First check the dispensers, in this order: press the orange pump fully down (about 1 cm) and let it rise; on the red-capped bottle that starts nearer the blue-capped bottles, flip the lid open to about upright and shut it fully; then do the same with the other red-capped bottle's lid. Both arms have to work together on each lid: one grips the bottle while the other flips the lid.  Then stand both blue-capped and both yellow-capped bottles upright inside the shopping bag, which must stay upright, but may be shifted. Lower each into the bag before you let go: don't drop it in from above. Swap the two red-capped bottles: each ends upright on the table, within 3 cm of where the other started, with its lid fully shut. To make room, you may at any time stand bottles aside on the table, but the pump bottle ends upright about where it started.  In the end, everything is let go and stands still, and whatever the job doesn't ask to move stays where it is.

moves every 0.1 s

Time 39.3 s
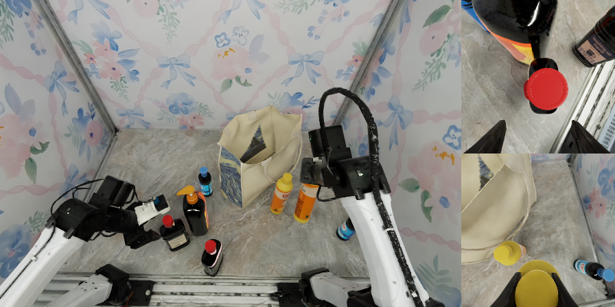C550 R563637346518578560597494478030 L442672316543587522545500411068

R562519514504528494490
R558517516506527495490
R555514517508526495490
R548512516509522496490
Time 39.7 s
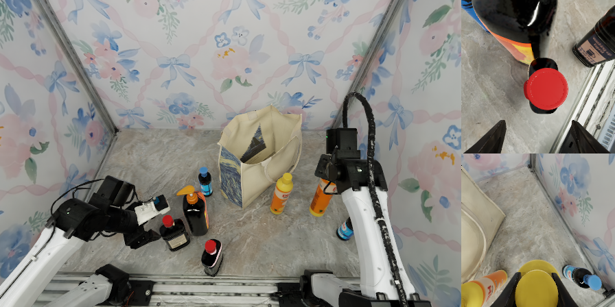C550 R582643353537573557587493451030 L442672316543587522545500411068

R544513516508520497490
R537513513507516497490
R532512511506514498490
R526510508506511498490
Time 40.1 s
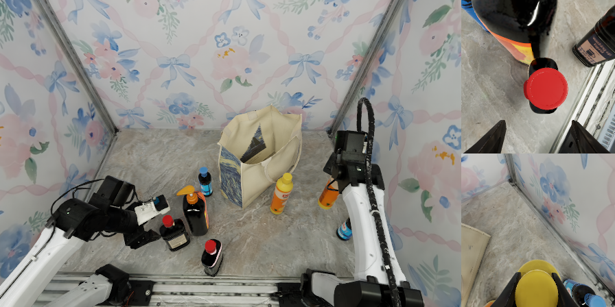C550 R593648358547568556578497438030 L442672316543587522545500411068

R523508506505510498490
R519509505504509498490
R517509503503508498490
R515512502502507499490
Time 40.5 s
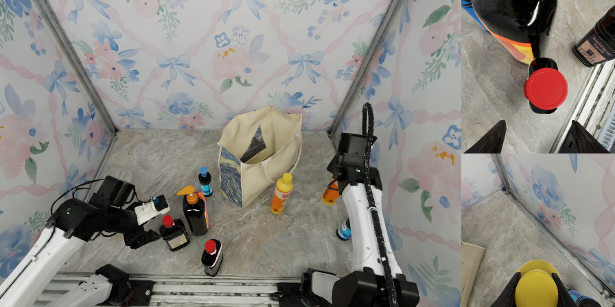C550 R598651360552564556574500433030 L442672316543587522545500411068

R513513500502506499490
R510515499501505499490
R507516498500504499490
R504515497500503499490
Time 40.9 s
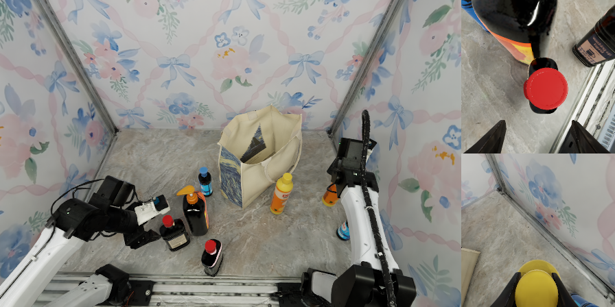C550 R600657361553564556572500431030 L442672316543587522545500411068

R504514497500503499490
R504512496500503499490
R503510496500503499490
R503505496501503499490
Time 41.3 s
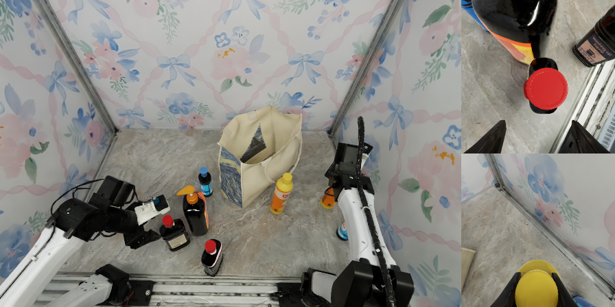C550 R601662361553564555572500431030 L442672316543587522545500411068

R503501495501503499490
R503498495501503499490
R503498494
R502498493
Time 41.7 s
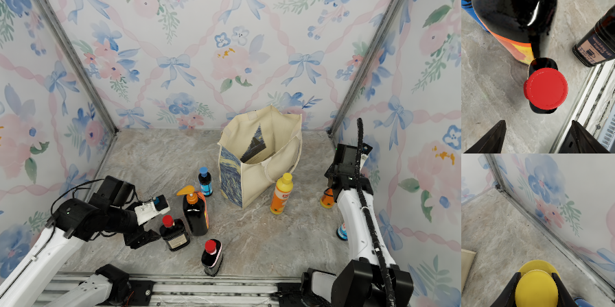C550 R601663362553563556572501431030 L442672316543587522545500411068

R502498493
R502498493
R501498493
R501499494
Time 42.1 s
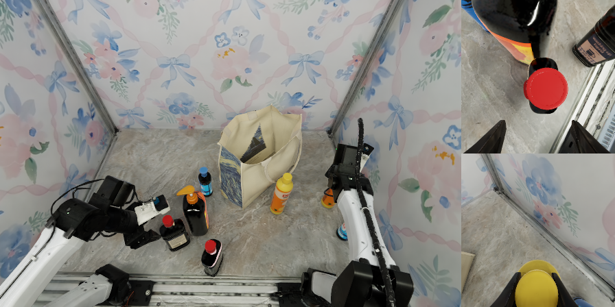C550 R601662361555562556571501429030 L442672316543587522545500411068

R500500495
R500503496
R500504498
R499502499
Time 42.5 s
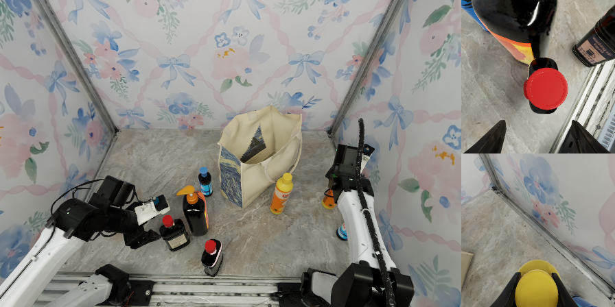C550 R601662360555563555570500429030 L442672316543587522545500411068

hold
hold
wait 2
R500503501
R500505501
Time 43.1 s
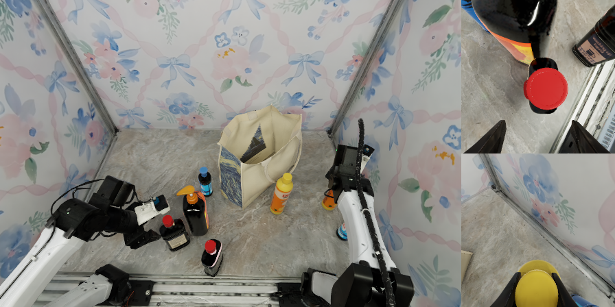C550 R601662360555563554570500429030 L442672316543587522545500411068

R500508501
R500506502
R500506502
R499506502
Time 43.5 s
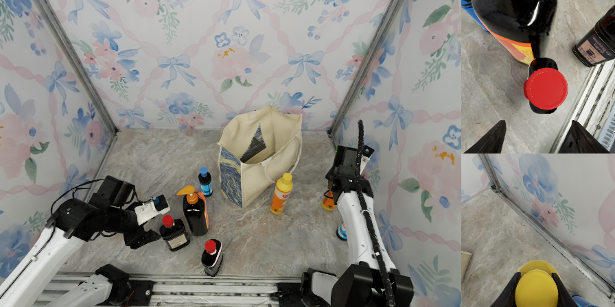C550 R602663360556563555570500429030 L442672316543587522545500411068

R499506502
R500507502
R499506502
R499506502
R499506501
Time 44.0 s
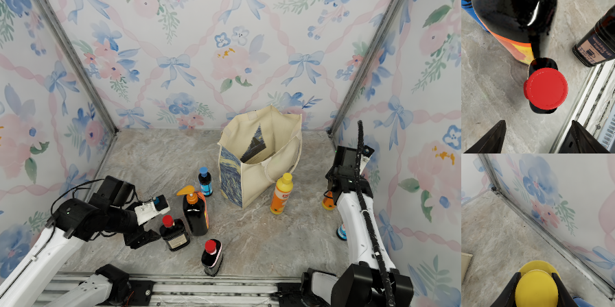C550 R602663360556562555570501428030 L442672316543587522545500411068

R499506501
R499506500
R498506500
R498506500
R498506500
R499506499
R499506499
R498506499
R498506499
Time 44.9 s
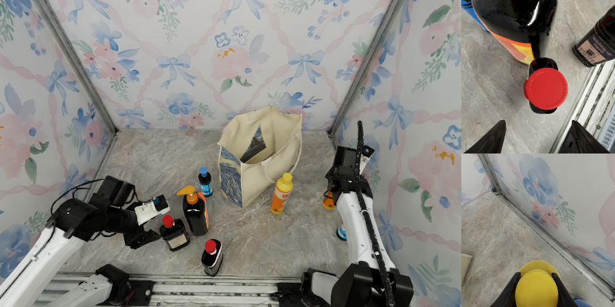C550 R602663360556561556570501428030 L442672316543587522545500411068

R498505499
R499505499
R498505499
R498505499
R498505499
R499505499
R499505499
R499505499498499501523 L505511500
R499505499498499501523 L511522500
R499505498497500501521 L516530503
R499504495497500500500 L517529510502498499500
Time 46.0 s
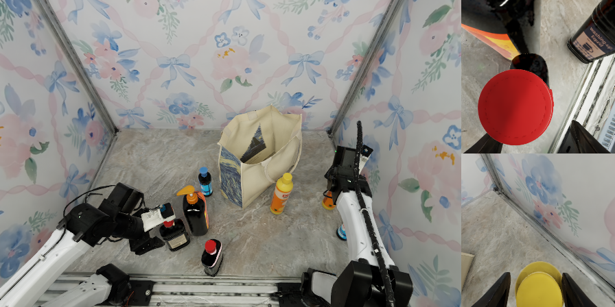C550 R601664361555562556571501429052 L445680313543589517542497409068

R493494489 L514519516504496498500
R487483483 L512512517504495498500
R483476478 L508503515504496498500
R481469477501500499500 L505500512504497499500
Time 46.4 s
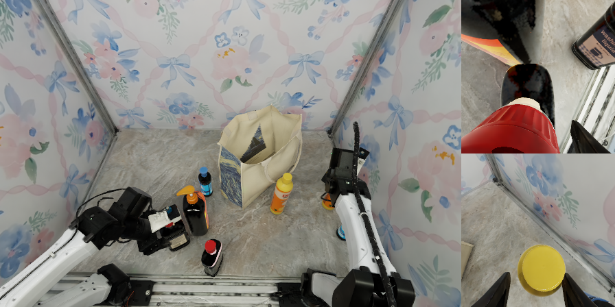C550 R597664357553565554572499431053 L448684315544588519543498410068

R478467479500492500500 L502499509503497499460
R475467480498484501500 L502500507502498500460
R467471481496472503500 L501500506502498500460
R459475484494461503500 L501501504501499500465
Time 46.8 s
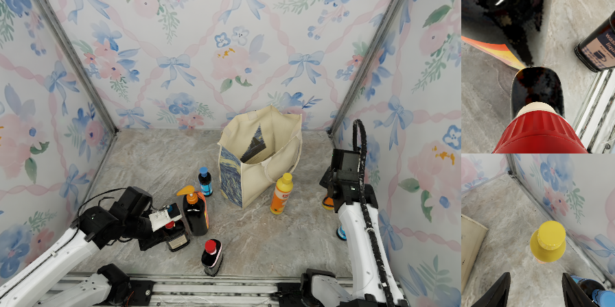C550 R589657352541569560582500443053 L448684316543588521544499410035

R454478485495454503500 L501500504501499500466
R451480485497450502500 L501500504501499500466
R448479484501448501506 L505494508504500497466
R445477484504447500505 L509487512507500495490
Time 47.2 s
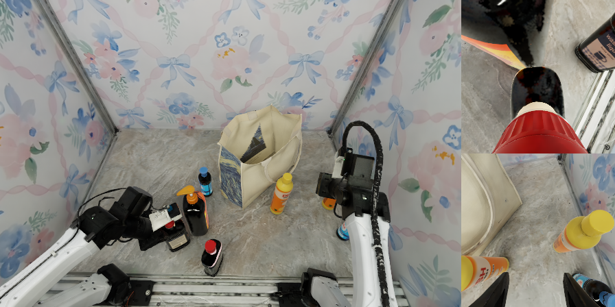C550 R577655347509573567599502484056 L448684317543588521545499411035

R443475484509446500500 L511478513508501494490
R443474484512447501500 L511471513509501493490
R447478488514453501500 L505475507504500497490
R451482493515459501500 L499478501501500500490
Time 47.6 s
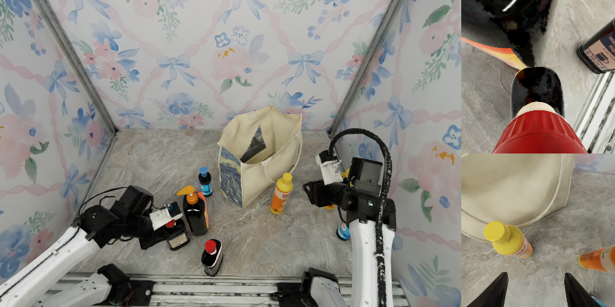C550 R563652344476569568595504529058 L448684317542588521546499411035

R460490503513471501500 L500473500
R469501511509482500500 L502469501502501498490
R480499512507489500500 L505469503504501496490
R491493510507495499500 L507472505505501495490
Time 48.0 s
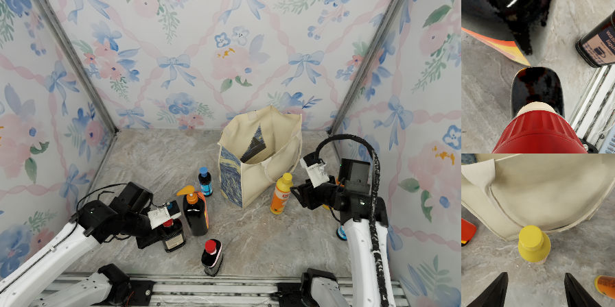C550 R554655345462566564588505548058 L447681316538591518546499411035

R498488508507498499500 L507477504505501494490
R498488505507499499500 L507479504504501494490
R499489503506499500500 L508479505505501494490
R499490503505499500500 L508478506505501494490
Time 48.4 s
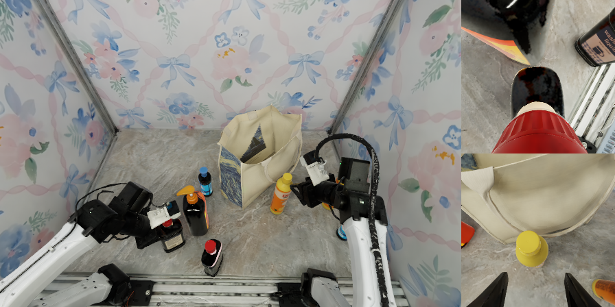C550 R554654347462565566588503548058 L447680316538591519546499411035

R499491501505499500500 L508480506505501494490
R498493500504499500500 L507486504504501495490
R499494500 L505493501502501496490
R499497500 L504497500501501497490
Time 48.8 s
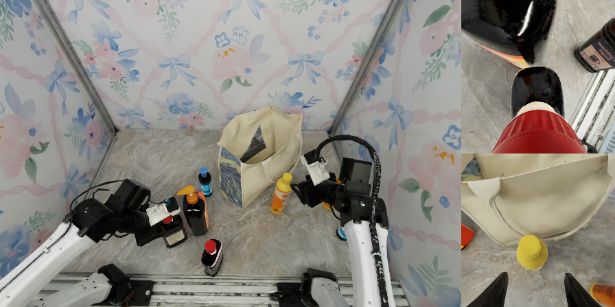C550 R554652347461562568587501549058 L448677317541589521546500411035

L503498500
L502499501
L502499501
hold
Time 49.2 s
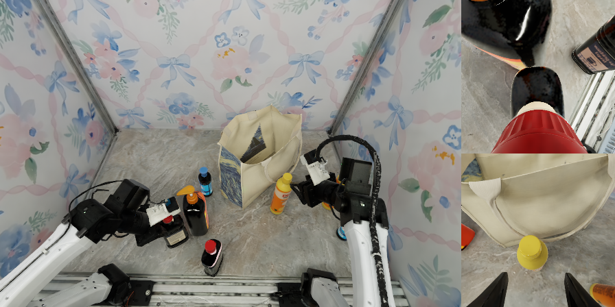C550 R553651347461562568587501549058 L448676317543588521545500411035

hold
hold
hold
L499495499
L498490497
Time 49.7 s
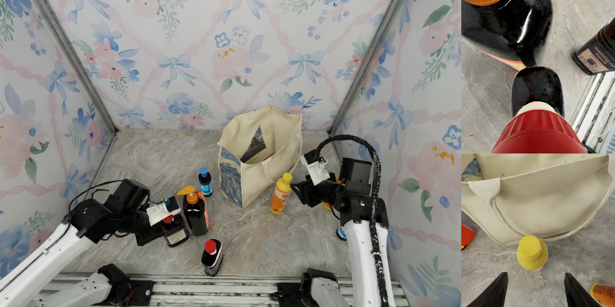C550 R553652347461562568587501549058 L449676317543588522545500411035

L497482494498500501490
L496476490497501501490
L495473484496501501490
L495474479494501502490
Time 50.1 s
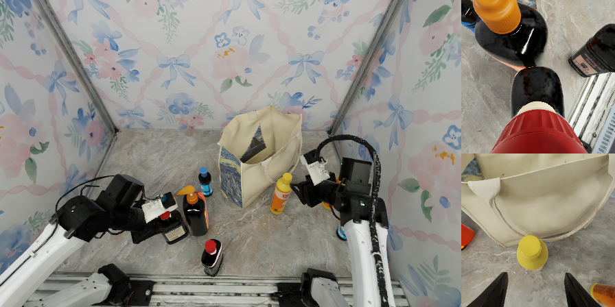C550 R553652347461562568587501549058 L449667316545586524545501411035

L495473474493502502490
L495469473493502501490
L496465475495502498490
L498463476497502496490
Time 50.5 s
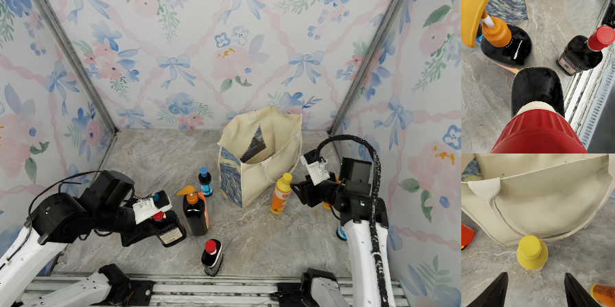C550 R553652347461562568587501549058 L449654310549585522542500409035

L501461479499502495490
L503460482501503494490
L506459488504503493490
L508459494506503493490
